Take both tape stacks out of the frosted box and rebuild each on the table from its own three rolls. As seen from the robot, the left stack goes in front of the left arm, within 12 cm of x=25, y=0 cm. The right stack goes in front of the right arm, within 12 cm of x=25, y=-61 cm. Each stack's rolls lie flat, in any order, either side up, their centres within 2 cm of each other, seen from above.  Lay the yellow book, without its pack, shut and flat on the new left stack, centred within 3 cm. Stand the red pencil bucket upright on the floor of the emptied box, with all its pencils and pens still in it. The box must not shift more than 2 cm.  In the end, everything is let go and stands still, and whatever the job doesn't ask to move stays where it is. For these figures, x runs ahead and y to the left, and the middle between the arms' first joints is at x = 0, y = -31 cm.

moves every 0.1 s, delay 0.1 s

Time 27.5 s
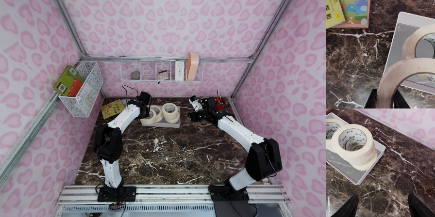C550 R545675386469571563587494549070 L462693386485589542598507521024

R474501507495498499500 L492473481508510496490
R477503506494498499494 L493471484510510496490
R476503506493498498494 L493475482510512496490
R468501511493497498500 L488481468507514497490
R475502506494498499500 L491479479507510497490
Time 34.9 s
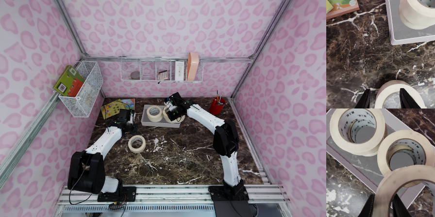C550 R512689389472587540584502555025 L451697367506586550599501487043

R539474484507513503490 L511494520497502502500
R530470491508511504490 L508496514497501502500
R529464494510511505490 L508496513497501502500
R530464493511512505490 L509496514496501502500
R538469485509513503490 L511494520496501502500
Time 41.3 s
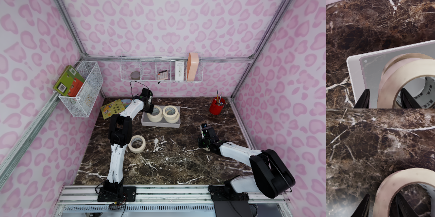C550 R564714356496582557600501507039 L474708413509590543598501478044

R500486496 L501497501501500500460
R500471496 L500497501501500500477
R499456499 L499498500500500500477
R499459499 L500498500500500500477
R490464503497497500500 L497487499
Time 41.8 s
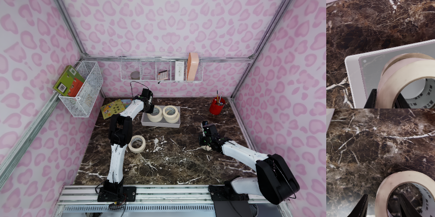C550 R564705357495581559600501507042 L474708413509590543598501478024

R481471506494493498500 L494476499
R473479512493491498500 L494462496
R467488513494488498500 L494448495
R467498511493488498500 L496440493
R476502503493490499500 L496449493
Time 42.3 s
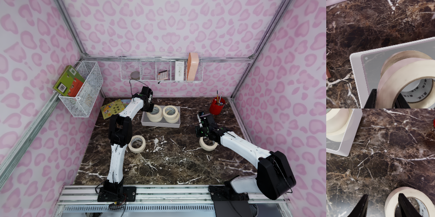C550 R556694365492581558599500514042 L474703412508591541597502478024

R474498507495490500506 L490451482503499499490
R470494511496489500506 L485454471503498499490
R464493516496488500500 L482454464503498499490
R462494516496487500500 L480460462504497499490
R465495514495487500500 L477470462505496499490
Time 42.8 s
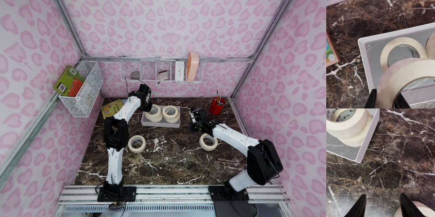C550 R546693372487583555597499525048 L471693403507592539597502478024

R465495513495487500500 L476480461505495499490
R473497507495489500500 L482482475505496499490
R472497506495489500505 L484480479507496498490
R471498506494488500505 L483479478508496498490
R466496512495487500500 L479482467506495498490
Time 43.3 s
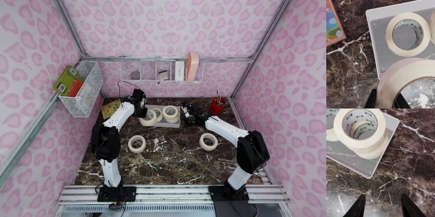C550 R535690381481583552593498537052 L463691386505592538598503481024

R472499507495489500500 L483480476506496498490
R472499505494489499500 L484480478507496498490
R471499505494489499500 L484483475507496498490
R465497510494488499500 L480487465505495498490
R472500504494489500500 L484485474505496498490
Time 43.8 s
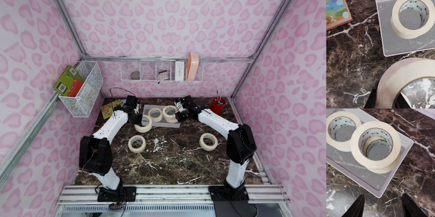C550 R525687389475583549588498547052 L456689372504592539599503484024

R473504503493489499505 L484489476506496498490
R472506503493489499505 L484497473505496498490
R466505508494489499500 L481505465503496499490
R473507502494490499500 L486499476504497499490
R477511497493492499500 L491503487505498498490
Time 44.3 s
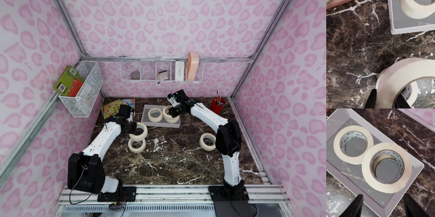C550 R516687397471584547583498555057 L450691360502592540599503489024

R481513496493494499500 L494509494506499498490
R480513499494494500500 L494516493505499498490
R481513498494495500500 L496512495505500498490
R484513495494495500500 L498504500506500498490
R487509493494496500500 L499497505507500498490
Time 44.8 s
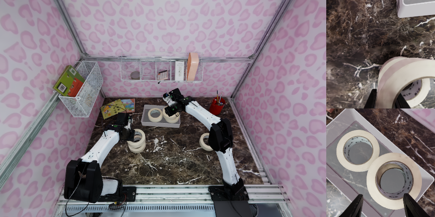C550 R510690401470585544581498559057 L447700354501592539599503490024

R489508493495496500500 L499496505507500498490
R489508493495497500500 L499497504506500498490
R489509493495497500500 L499499502506500498490
R489511493495497500500 L500499502505500498490
R489511493495497500500 L500499502505500498490
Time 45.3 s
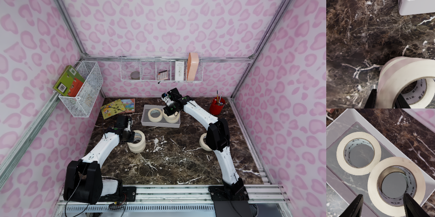C550 R508691402470585543580498560057 L446703353501592540599504490024

R489510493495497500500 L499498503505500498490
R490508492495497500500 L499496504505500498490
R491507491495497500500 L500493504505500497490
R493506490495498500500 L501491505505500497490
R493506490496498501500 L501491505505500497490
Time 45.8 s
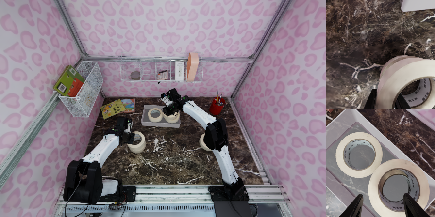C550 R507692402470585543580498560057 L446705353501591540599503491024

R493506490496498501500 L501492504505500498490
R493506490496498501500 L501492503504500498490
R494506491496498500500 L501493503504500498490
R497506493496498500500 L500495502
R500505496497499500500 L500498502
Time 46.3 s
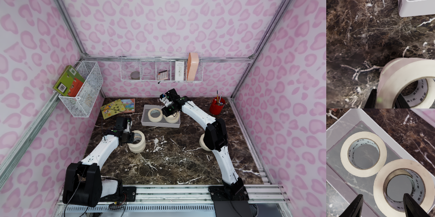C550 R505693400469586540578500562057 L446703354502590544600502491024

R501502499
R501499501
R501498502
R502498502
R501498502
R501498502
R501498502
R500498501
R500498501
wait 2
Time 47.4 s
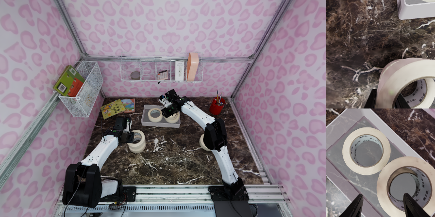C550 R505694399468587538578501563057 L446702354503589545600501491024

hold
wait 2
R498508503 L500507500
R497516505 L499513501
R495524508 L499516501
R494529510 L499516503
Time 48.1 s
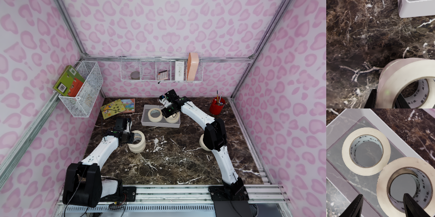C550 R504695400468587538578501563057 L446705354503590544600501491024

R494529509 L499509504
R494526508 L499503505
R495517505501500500495 L500500504
R498511503501500500495 L500500503
R500509502501501500493
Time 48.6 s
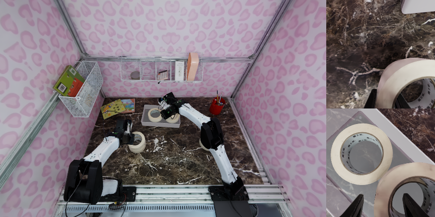C550 R503703402468587538578501563054 L446708354503589545600502491024

R500507502
R501508501500501500495 L500505500
R501507501 L500507500
R501506500500501499495 L500507500499500500514
R501505500 L500505500499500500509
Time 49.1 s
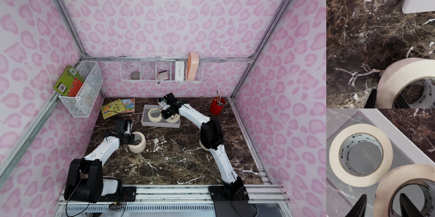C550 R502704403468586539578501563046 L446709354503590544600502491024

R501504500500501499460 L500503501500500500517
R501502500500500500460 L499502499499500500508
R501501500499500500477 L499496497499500501505
R501502499499500500477 L499490496
R500491498499500500477 L499478496
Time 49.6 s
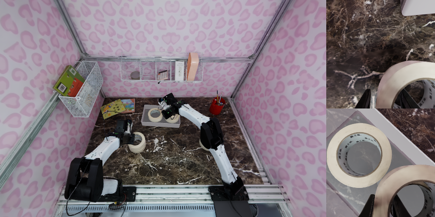C550 R503705403468586539578501562024 L446709355503589545600501491041

R500480498 L499466498
R500459498 L501454502
R499438500 L502452501499498501500
R507435493501502501490 L507466506497494501500
R520444482500504500490 L512481510495491501500
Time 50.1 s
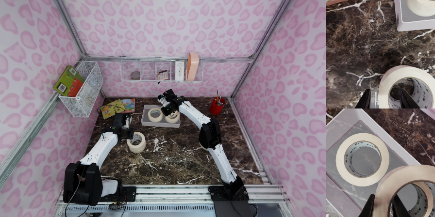C550 R501691406467585542579501561024 L447693360504587549600500491041

R528465472496505497490 L513494512494489501500
R532468470498507498490 L510501514494487501506
R535463474504510501490 L508501517496486502506
R539461475507512503490 L510498521498485502500
R526456490510510505490 L506497515498488502500
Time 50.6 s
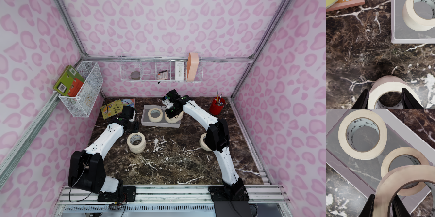C550 R514693390477592531584502555024 L454693368500589545600500502047

R522456496512510506490 L506497515498488502500
R523462494512510505490 L506497516498487502500
R533471482509511503490 L510497521499487503500
R525469489509509503490 L506499514498489503500
R525465492510510504490 L505500513498489503505
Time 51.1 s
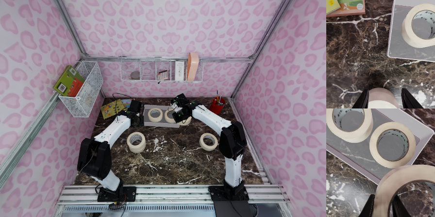C550 R524690383480591536589502546024 L459692376495589545599499512047

R526465492511511504490 L505499515498488503505
R534471482509512503490 L510499520498487503500
R526471488508510503490 L507500513498489503500
R527470489508510503490 L506500512498489503500
R528473488508511503490 L505500512497488504500
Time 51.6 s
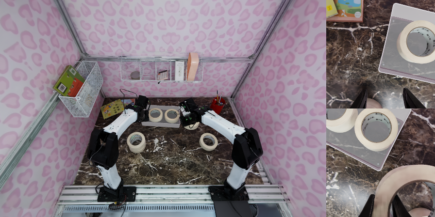C550 R534688376484590541594501535024 L464692384491589545597499522051

R536478480507512501490 L508499519498487504500
R528477486507509501490 L505501512497489504500
R528475487508510501490 L504505509497489504506
R530477485508510501490 L504507510496489504506
R538481478506512501490 L508507517497489504500
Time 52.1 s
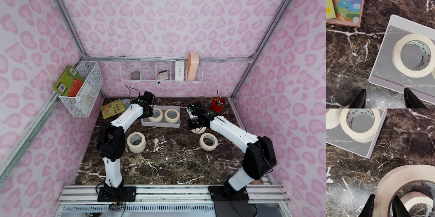C550 R544686368488589544597501524024 L469692392487589543594498533055

R529480485506510501490 L506507510497491504500
R527487487506509500490 L504512506496492505500
R528498484505508500490 L503515506496493505500
R534508478504509499490 L506518512497493505500
R525499487505507500490 L503516506497494505500
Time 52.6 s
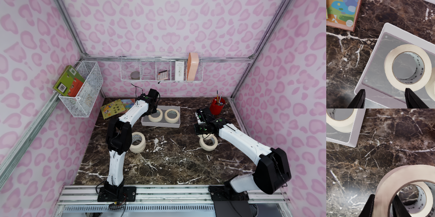C550 R556689359493589544599501513024 L474696400484589542591498540057

R515497497508504501490 L501515501497496505500
R508500504509502501490 L499511499498497505500
R508507502508502500490 L499510502499497505500
R508504502507501500490 L500510503499497505500
R506498505508501501490 L500510503499498504500
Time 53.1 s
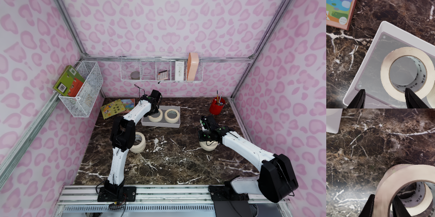C550 R562697354496590543600500508024 L475701403482590540590499543057

R505491508509501501490 L500507502499498504500
R503490508509500501490 L499505501499498504500
R502490507508500501490 L500505501500498504500
R503491506507500501490 L499506500499498504500
R503492505507499500490 L499507500499498504500
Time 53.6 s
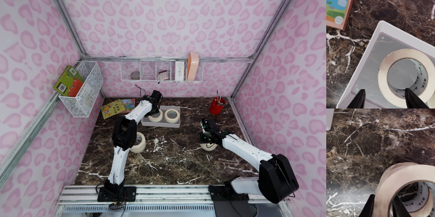C550 R563702354496589545600501506024 L476703404482590540590499544057

R502492505507499500490 L499508500499498504500
R501492505506499500490 L499507500499498504500
R501489506506499500490 L499504500499499504500
R500486507507499500490 L499503499499499504500
R501487506506499500490 L499502499499499504500
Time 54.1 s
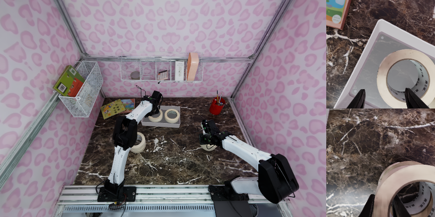C550 R564703353496589545600501506024 L476705405482590539590499544057

R501487505506499500490 L499502498499499504500
R501487505506499500490 L498502498499499504500
R501486505505499500490 L498503497499499504500
R501487505505499500490 L497503496499499503500
R501491504503499499490 L497502497
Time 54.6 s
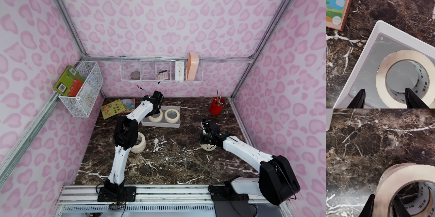C550 R564702354495588548600502507024 L477705405479589540590501544057

R501495504 L498501498
R500497503 L499501498
R500497503
R499497503
R499497503
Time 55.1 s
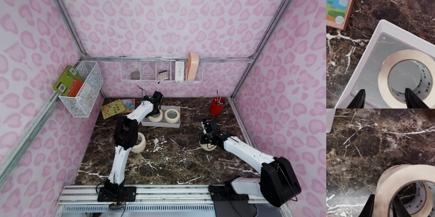C550 R564701354496587549600500507024 L476705405478589539589502545057

R499497502
hold
hold
hold
hold
hold
hold
R500502499
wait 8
R500507501 L499507504
R499514502 L497515507
R499514502 L496523509
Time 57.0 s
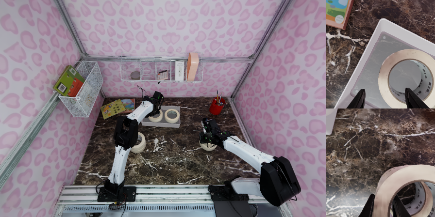C550 R564701355496587549600500507024 L476706405478589539589502545057

R499511501 L495530511
R500507500 L495530510
R500505499 L494526510
R501506499 L495515509500500500494
R501506498 L496507508501500500494
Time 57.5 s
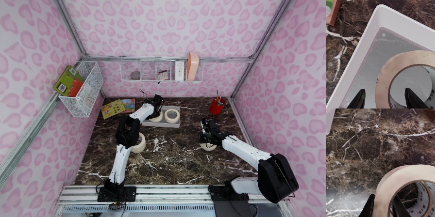C550 R564703356496587549600500507024 L476715406478590538589503545056

R501508498 L497503506501500500494
R500509499 L498500507
R500507500501500501514 L498500506501500500495
R500505501501500501509 L497500505
R499501501501500501518 L498499505501500500495
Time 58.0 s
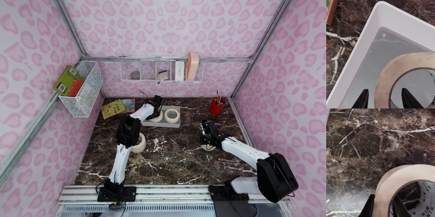C550 R564705355496587550600500507029 L476717406477590538589503545047

R500501500500500500509 L498498505
R501493498499500500506 L499497504501500499460
R501485497 L500498503501501499460
R501470497 L501500501500500499478
R500455499 L501501499500501500478
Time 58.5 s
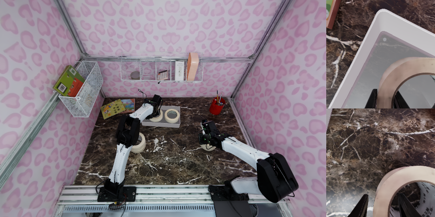C550 R564704356496586550600500507042 L475716408478589539589503545023

R500456499 L501500499500500500478
R489464505497498500500 L500490496
R478474509494496498500 L499479492
R471485516494494498505 L498464492
R467495516494494498505 L498450492
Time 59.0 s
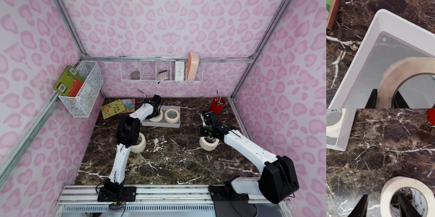C550 R559688362494585553600501509043 L475716408478590538589503545023

R470503514494494498500 L498436495
R470503516495494498500 L499428497503500498490
R469500518496494499500 L498427494503500499490
R468498519497494500500 L496430489
R476498512497495500500 L496445487
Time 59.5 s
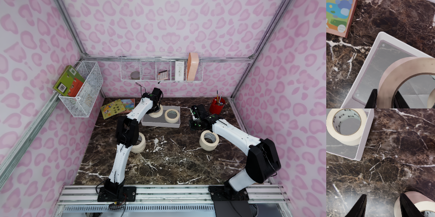C550 R547688371492587549599500517047 L475700409478590539590503544023

R476499511496495500505 L488460475500505500490
R473500512496494499505 L481475462498509501490
R466500517496492499500 L477475454499513500490
R474502509496493499500 L485466475505510497490
R476503508495493499500 L488465482509511496490
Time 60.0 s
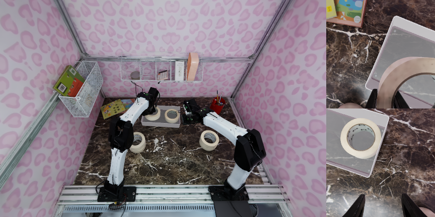C550 R537687380489587549598500522051 L469693396478592533593509536023

R475502508494493500500 L489473479509512496490
R467501515495492500500 L485483466506515497490
R472504508495493500500 L488482475506512498490
R473506506494493499505 L488478479508512497490
R473506507493492499505 L489479478508514497490
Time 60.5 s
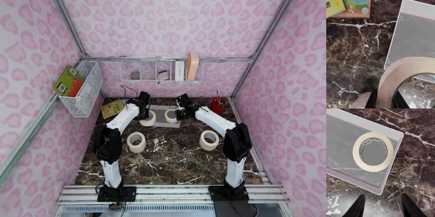C550 R527687388487587547596499527053 L462689384486592538597506523023

R467504513494492499500 L484484467506515497490
R474506506494493499500 L488483474506512497490
R476514503493493499500 L489482475507513497490
R476519502493493498500 L489485474506514497490
R471521509494493499500 L486490466505516497490
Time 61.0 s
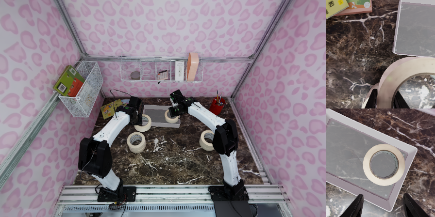C550 R517688396485588546595500532056 L455688371493591540600504508023

R476520504494494499500 L489488474505513498490
R481522499494495499500 L493493478505511498490
R486522496494496499500 L496499481505510498490
R486520498495496500500 L495506479504509497490
R486520498496496500500 L494504482504507497490
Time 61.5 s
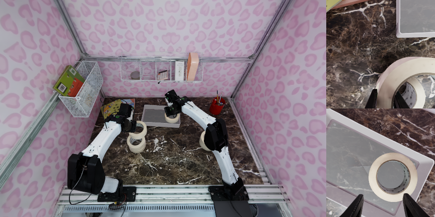C550 R512694401484588544594499535056 L449689361497591540600504497023

R487519497496497500500 L496498489506506497490
R488513497497497500500 L500495494506505498490
R488510498498497501500 L502496496506504498490
R489508498498497501500 L502497497505503497490
R489509498498497501500 L501499496505502497490
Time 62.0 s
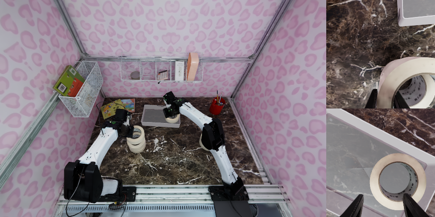C550 R510699401485589542593499536056 L446693356500592540600504492023

R489511498498497501500 L501499497505501497490
R489512498498497501500 L501498497505501498490
R489511498498498501500 L502498497505502498490
R490509497498498501500 L502495499506501497490
R490507497498498501500 L502494500506501497490
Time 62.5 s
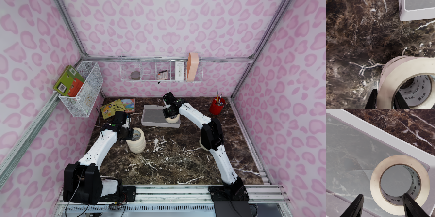C550 R509701402485589542593499536056 L445695354500592540600504491023

R491505496498498501500 L503492501506501497490
R492504497498498501500 L503492502505501498490
R492505496498498501500 L503492501505501498490
R492505496498498501500 L503492501504501498490
R494505495498498501500 L503493501504501498490
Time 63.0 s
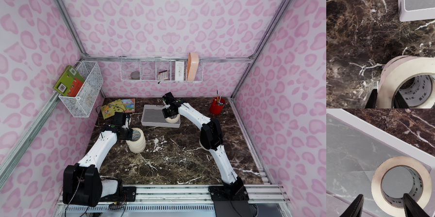C550 R508702402484589542593499537056 L445695354501591542600503491023

R495504496 L502496501
R498502498
hold
hold
hold
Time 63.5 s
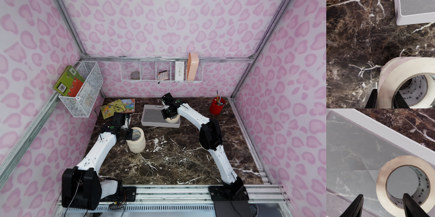C550 R507703401483590541593500538056 L446694354503590544600502490023

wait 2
R500508503 L500505499
R498516506 L501510499
R496524508 L501512498
R495528510 L501511499
R496523510 L501505502
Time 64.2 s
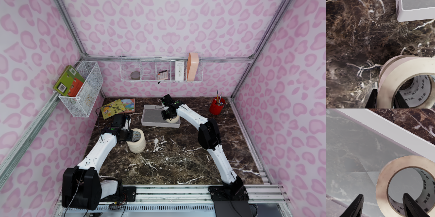C550 R506708402484591539593500538056 L445697353503590543600502490023

R496517511 L501502503
R497507509502500502496 L501500503
R498501508
R499498506502500501494
R499496505
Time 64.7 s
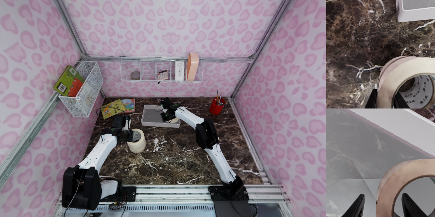C550 R505715403484591539593500538052 L446698354503590544600502490022

R500496504502500501495 L500505500
R501497505 L499508500
R501497503501500501495 L499508500499499500514
R500498502 L500505500500499500511
R500498500500500500460 L500502502500499500519
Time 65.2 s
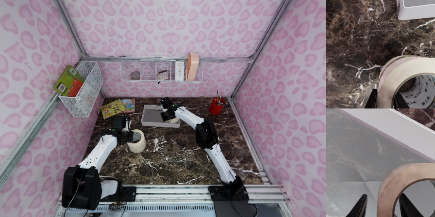C550 R504715404483590540592500538043 L446699354503589545600502490033

R500498500500500500460 L500502499499499500509
R500499499500500500477 L499492497498499500505
R501499500500501500478 L499480497
R500493498500501500478 L498465499498500502500
R498487496 L496454502499501503500
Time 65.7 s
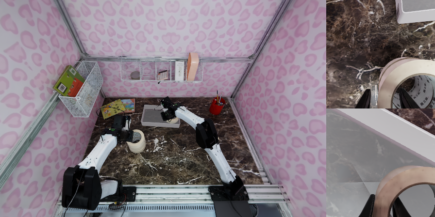C550 R505715405482590540592501539024 L446696355503589546600502491041

R497482495 L494456500499502504500
R497468493 L488475503498505510500
R496455491 L482494506498507515500
R497453491 L481504508497507516500
R499447489 L479508513498508518500
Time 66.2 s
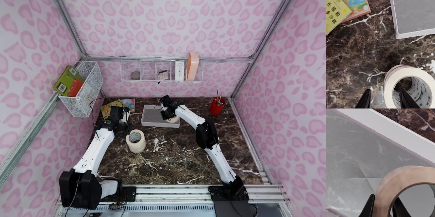C550 R504709404483591539592501539024 L444683359500586550599508486041

R502443488 L479506519501509518500
R503443487 L479502522504509518500
R508444484 L479502525505510519500
R513450479499502498490 L478504525505510520500
R516463476497502497490 L480507523504509518500
